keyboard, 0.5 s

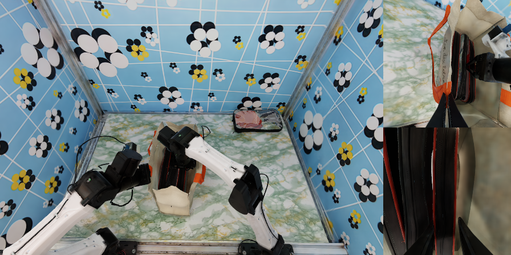R -35 753 401, 0 99 17, 100 1 -8, 39. L -169 672 331, 29 76 58, 93 -37 2, 3. Camera 914, 0 78 63, 100 1 0

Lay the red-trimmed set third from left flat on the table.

R> a4 f20 s2 k2 l1 L> x3
